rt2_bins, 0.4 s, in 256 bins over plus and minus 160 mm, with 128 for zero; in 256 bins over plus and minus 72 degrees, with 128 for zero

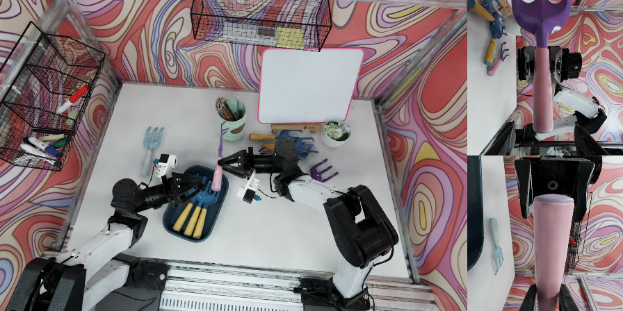R 314 63 195, -10 99 -1, 1 1 100, 19. L 249 124 199, 40 -92 -1, 1 0 100, 55. Camera 35 18 857, 42 2 -90, 9 -100 2

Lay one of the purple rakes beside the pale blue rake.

0 128 128 128 128 128 128 255 128 129 127 128 129 129 100
